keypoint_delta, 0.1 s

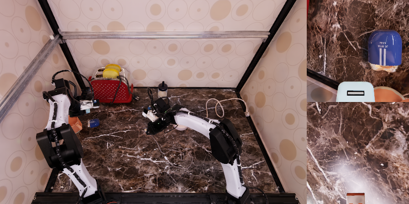R -19 795 447, -56 83 -2, 65 45 61, 13. L -374 715 535, 6 91 40, 20 38 -90, 27. Camera 885, 0 77 64, 100 -1 0

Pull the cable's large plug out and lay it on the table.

R480515503536525520520507506 L473505506486502480494529434
